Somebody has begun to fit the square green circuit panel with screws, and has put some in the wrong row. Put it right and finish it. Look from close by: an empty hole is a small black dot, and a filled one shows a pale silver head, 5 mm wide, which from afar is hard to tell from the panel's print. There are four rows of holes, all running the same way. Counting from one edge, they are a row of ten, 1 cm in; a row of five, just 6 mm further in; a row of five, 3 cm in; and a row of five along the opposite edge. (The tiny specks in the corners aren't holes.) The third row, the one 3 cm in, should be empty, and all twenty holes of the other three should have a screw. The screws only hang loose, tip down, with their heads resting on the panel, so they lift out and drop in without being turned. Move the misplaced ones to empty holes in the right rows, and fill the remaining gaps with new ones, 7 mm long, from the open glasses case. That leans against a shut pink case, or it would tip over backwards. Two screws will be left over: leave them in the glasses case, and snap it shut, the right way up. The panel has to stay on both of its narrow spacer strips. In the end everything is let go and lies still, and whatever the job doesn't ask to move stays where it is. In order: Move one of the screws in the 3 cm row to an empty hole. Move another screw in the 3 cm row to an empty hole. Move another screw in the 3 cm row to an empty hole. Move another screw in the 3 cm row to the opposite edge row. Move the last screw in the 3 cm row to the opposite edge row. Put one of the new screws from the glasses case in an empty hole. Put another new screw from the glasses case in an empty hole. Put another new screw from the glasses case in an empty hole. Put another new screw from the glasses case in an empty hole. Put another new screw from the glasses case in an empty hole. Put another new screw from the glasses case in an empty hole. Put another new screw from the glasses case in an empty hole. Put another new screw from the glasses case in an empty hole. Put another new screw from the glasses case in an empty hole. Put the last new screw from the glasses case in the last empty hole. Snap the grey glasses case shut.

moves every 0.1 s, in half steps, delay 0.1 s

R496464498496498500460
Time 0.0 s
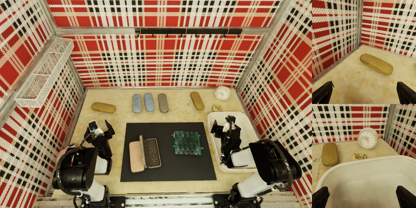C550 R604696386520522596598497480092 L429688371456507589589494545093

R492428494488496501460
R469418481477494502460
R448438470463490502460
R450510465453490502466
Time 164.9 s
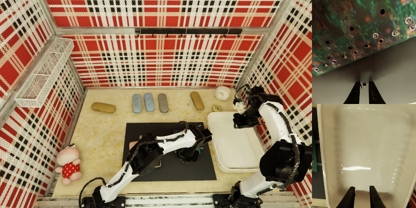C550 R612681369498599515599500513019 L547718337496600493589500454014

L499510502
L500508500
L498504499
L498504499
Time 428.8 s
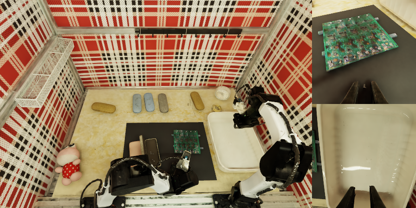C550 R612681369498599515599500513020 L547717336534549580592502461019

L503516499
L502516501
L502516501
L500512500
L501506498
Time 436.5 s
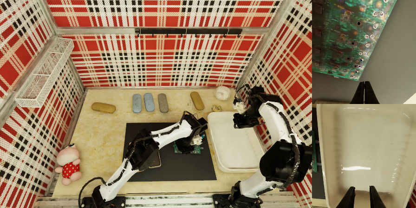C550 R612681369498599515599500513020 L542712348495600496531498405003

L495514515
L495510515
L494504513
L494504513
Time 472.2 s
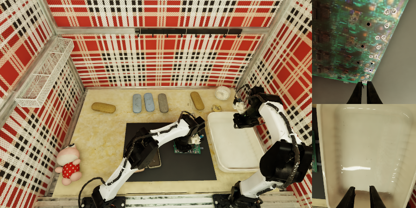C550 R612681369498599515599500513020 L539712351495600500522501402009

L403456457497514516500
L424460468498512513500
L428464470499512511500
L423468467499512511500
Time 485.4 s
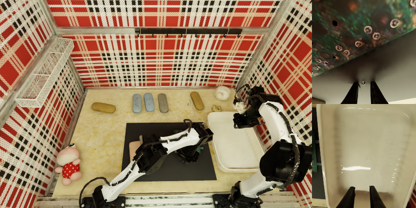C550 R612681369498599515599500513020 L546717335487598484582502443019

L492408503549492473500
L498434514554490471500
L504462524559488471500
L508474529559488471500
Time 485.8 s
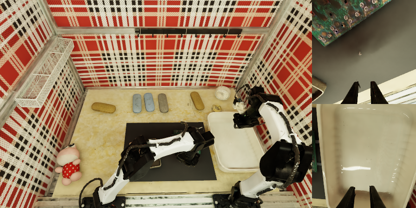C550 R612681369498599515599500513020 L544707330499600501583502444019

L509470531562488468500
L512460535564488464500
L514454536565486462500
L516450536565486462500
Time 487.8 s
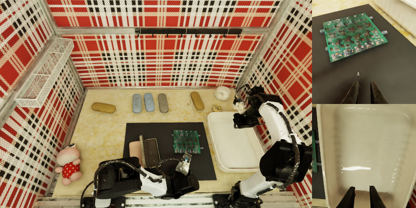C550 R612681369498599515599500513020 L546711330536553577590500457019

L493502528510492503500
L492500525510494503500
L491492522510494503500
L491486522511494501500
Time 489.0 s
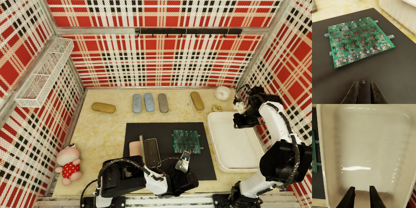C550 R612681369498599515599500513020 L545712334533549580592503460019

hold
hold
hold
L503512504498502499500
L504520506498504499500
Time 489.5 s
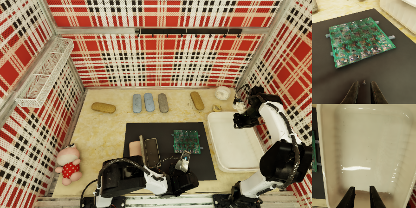C550 R612681369498599515599500513020 L545712334533549581592503461019

L505528509
L505530504497508501500
L508526502497508501500
L510522498496510498500
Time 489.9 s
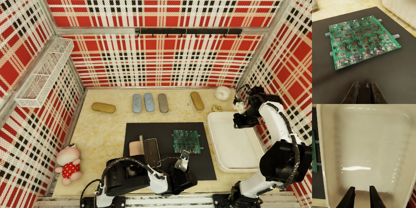C550 R612681369498599515599500513020 L544715336532549581592504461019

L512522499496510498500
L509522500496510498500
L508520497496508498500
L507514495496508498500
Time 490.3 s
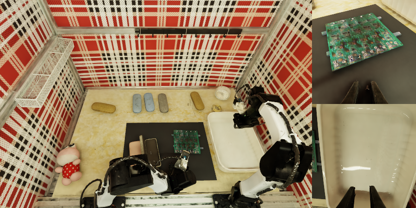C550 R612681369498599515599500513020 L545718337533549581591504460019

L508510493496506498500
L508508493496506498500
L506508492496506500500
L506508492496506500500
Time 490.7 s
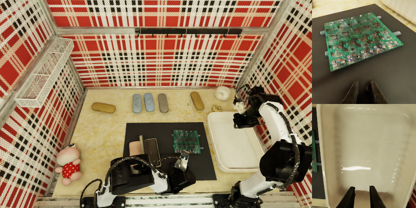C550 R612681369498599515599500513020 L545718337534549581591504459019

L506508492496506500500
L503508493
L503506495
L501504498
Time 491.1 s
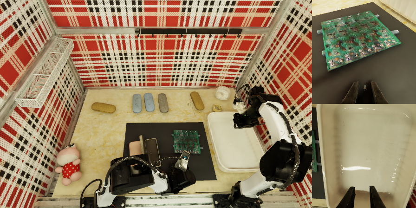C550 R612681369498599515599500513020 L546719337536550579590503457019

L501504498
L499504497
hold
L498504499
hold
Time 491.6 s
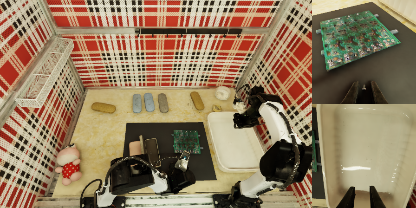C550 R612681369498599515599500513020 L546719337536550579590503457019

hold
L498504499
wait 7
L498502499499500502495
L498502499499500502495
L498502499500500500494
L498502499500500500494
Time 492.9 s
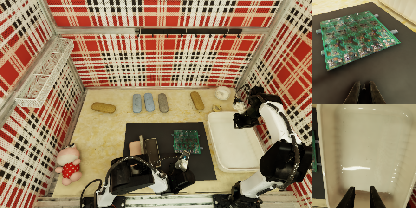C550 R612681369498599515599500513020 L546719337536549579590503457014

L498502499500500500495
L501502498500500500495
L501502498500500500495
L504502497498502499495
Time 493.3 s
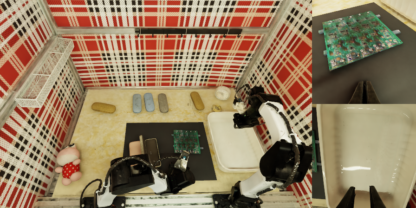C550 R612681369498599515599500513020 L545719337535549580591504458005

L506502496
L506502496
L506502496
L506502496498502499507
L506502496
L505502498
L504502497
L504502497
L504502497
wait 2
L509482500500502496500
L513462502501502489500
L515452501502502486500
L517444502502502483500
L513420506495508496500
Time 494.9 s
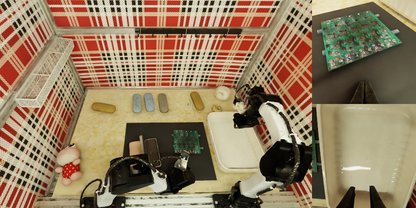C550 R612681369498599515599500513020 L546719337537550578590502456003

L505398513489512508500
L504394520483518516500
L499408524482520523500
L489448519480524532500
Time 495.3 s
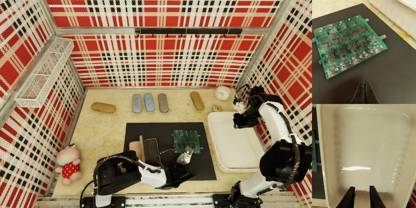C550 R612681369498599515599500513020 L549709337542559569585500448003

L480478510478528541500
L480480510478530541500
L483472512480530537500
L486470515481530535500
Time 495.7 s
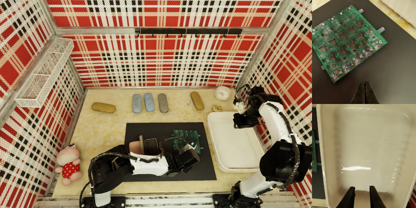C550 R612681369498599515599500513020 L548707339539576552576505436003

L484480515480530537500
L482490514478532541500
L479492512477532542500
L478488514478532541500
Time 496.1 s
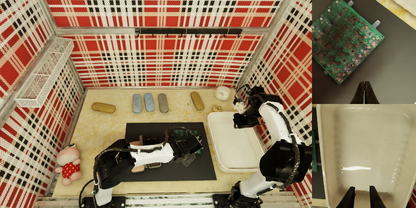C550 R612681369498599515599500513020 L548705341532588534565506424003

L476486513478532541500
L472488511478534541500
L471488510478534541500
L469488509477534542500
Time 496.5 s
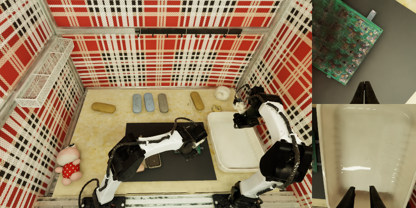C550 R612681369498599515599500513020 L549705344520597516551504414003

L467486508477534542500
L465490508482530538500
L460496505486524533500
L458508504492516525500
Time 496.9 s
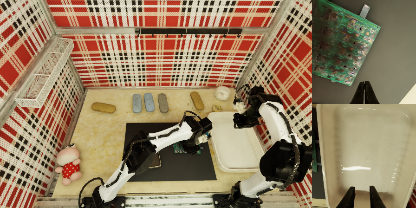C550 R612681369498599515599500513020 L550706346507600501537498407003

L464514509498510517500
L472512516505506509500
L480512519508504506500
L487514523509502504500
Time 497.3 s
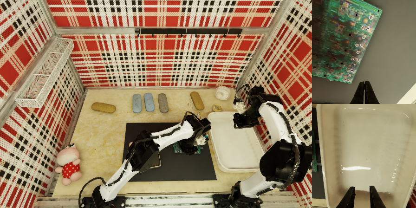C550 R612681369498599515599500513020 L546709345500600495533495406003

L494508526511502501500
L495510529511502501500
L491512527510502503500
L492512525510502503500
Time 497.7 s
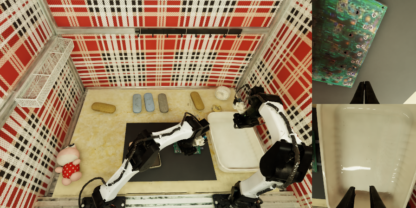C550 R612681369498599515599500513020 L546712346500600495533495406003

L491510522510502503500
L492504521510502503500
L494500522510500503500
L494496522513500502500
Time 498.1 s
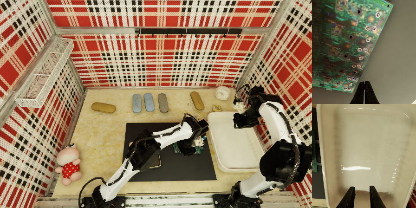C550 R612681369498599515599500513020 L546715346499600494532495405003

L492494521513500502500
L492492521513500502500
L492488521513500502500
L494484522511500501500
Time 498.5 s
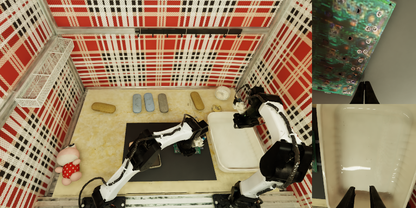C550 R612681369498599515599500513020 L546716347499600495532495405003

L494484517508500502500
L496484513506500501500
L499484506
L503486504
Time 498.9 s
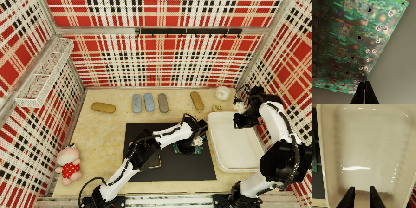C550 R612681369498599515599500513020 L544716349498600498533498405003

L504486502
L504486500
L503488499
L502492496
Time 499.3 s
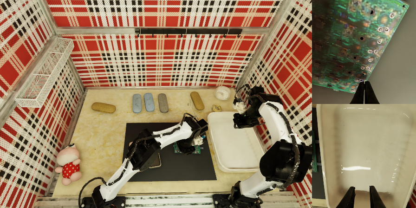C550 R612681369498599515599500513020 L545715349498600499532499405003

L502492496
L501494498
L501496498
hold
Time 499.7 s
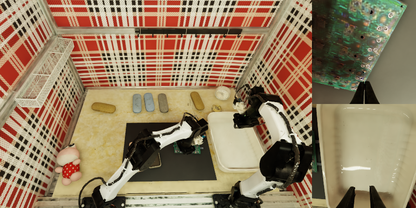C550 R612681369498599515599500513020 L545714349498600499532499405003

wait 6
L497508501
L496514505
L495518506
L494520508
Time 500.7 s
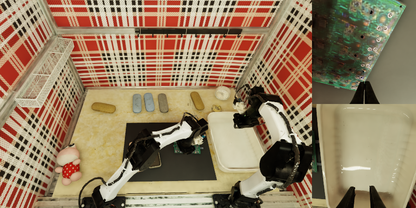C550 R612681369498599515599500513020 L545714349498600499532499405003

L496518509
L498518508
L499514506
L498514504
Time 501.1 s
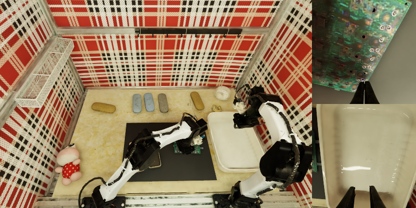C550 R612681369498599515599500513020 L544715350498600499532499405003

L498512504
L498512504
L498510504
L498510504
L498510504
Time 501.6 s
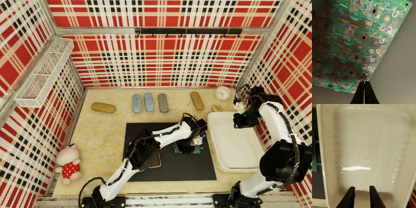C550 R612681369498599515599500513020 L544716350499600499532500405003

L498508504
L499506502
L498506499
L498506499
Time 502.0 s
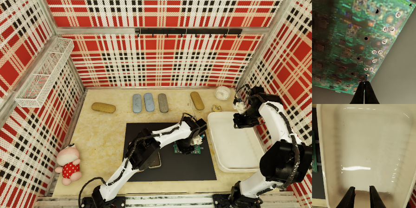C550 R612681369498599515599500513020 L544716350499600499532500405003

L498506499
L500504500
L500504500
hold
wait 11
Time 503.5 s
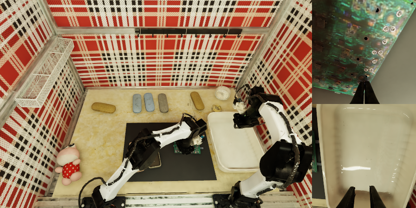C550 R612681369498599515599500513020 L544717350498600499532499405003

hold
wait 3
L498506499500522500500
L499510497500542500500
L498512499500538500500
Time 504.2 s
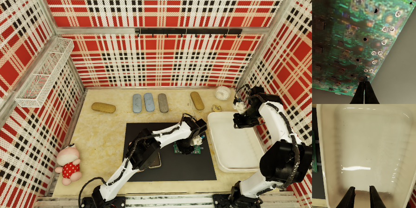C550 R612681369498599515599500513020 L544717350499600499528499404003

L500512500500526500500
L499512497500512500500
L499512497500506500500
L499510497
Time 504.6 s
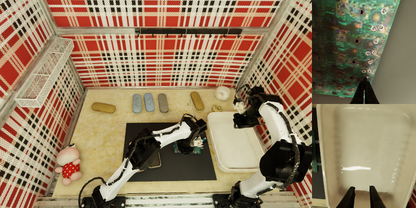C550 R612681369498599515599500513020 L544717351499600499516499401003

L497510496
L498506499
hold
hold
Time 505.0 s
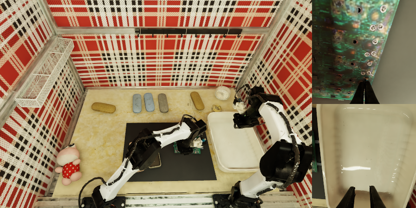C550 R612681369498599515599500513020 L544718350499600499515499401003

hold
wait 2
L500500500500500500514
L500500500500500500506
hold
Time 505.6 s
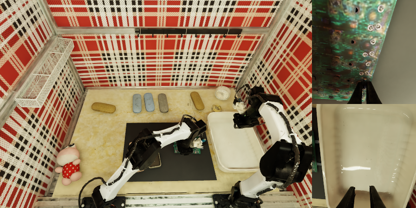C550 R612681369498599515599500513020 L544718350499600498514498401010

L496500505
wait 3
L501480503504500497500
L504460506506500492500
L505452507509500491500
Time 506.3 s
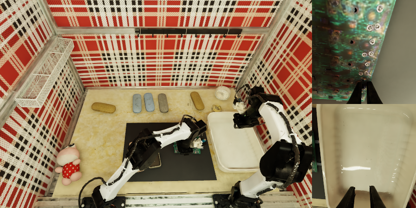C550 R612681369498599515599500513020 L544718350499600498514498401009

L507444508510500489500
L483432498508504497500
L460422487505506504500
L459424484502508505500
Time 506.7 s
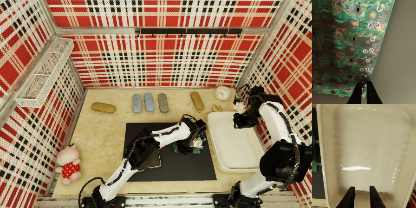C550 R612681369498599515599500513020 L543716350499600500514501401009

L443436475500508509500
L428450465498510513500
L422460460498510514500
L423460463498510513500
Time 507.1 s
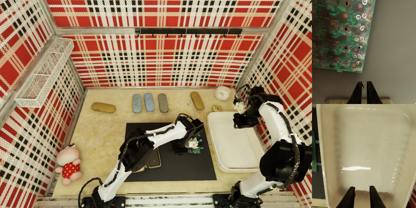C550 R612681369498599515599500513020 L534711346493600500510501401009

L425462466501510512500
L424466465501510512500
L424470465501512512500
L426474469501512512500
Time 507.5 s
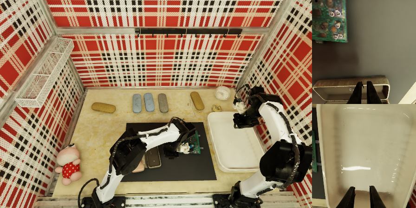C550 R612681369498599515599500513020 L521709340484599498506499400009

L435476473502510510500
L460478485502508505500
L471484491502508505500
L475488492502508505500
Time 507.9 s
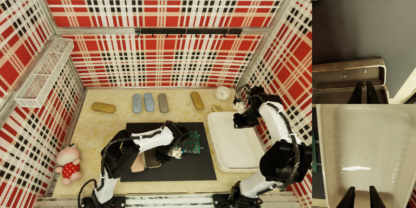C550 R612681369498599515599500513020 L511709336477597498501498400009

L469492490501508507500
L473488491502506505500
L482484496504506502500
L492484498
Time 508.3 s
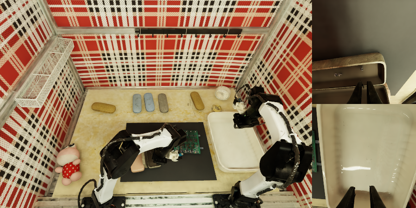C550 R612681369498599515599500513020 L506711334471596498498497400009

L497488501
L499492502
L499496502501502498500
L501496503
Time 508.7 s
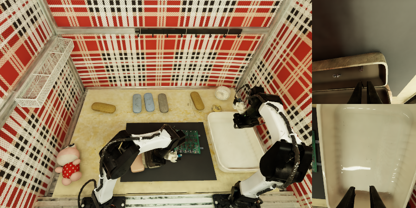C550 R612681369498599515599500513020 L505713335471596499497498400009

L502492501
L500492500
L499492497
L497490496
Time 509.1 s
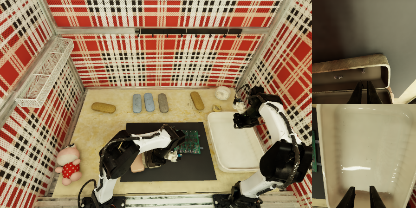C550 R612681369498599515599500513020 L505713335472596500496499400009

L497490496
L497490496
L497490496
L497490496
L497492496
L499492497
L501492498
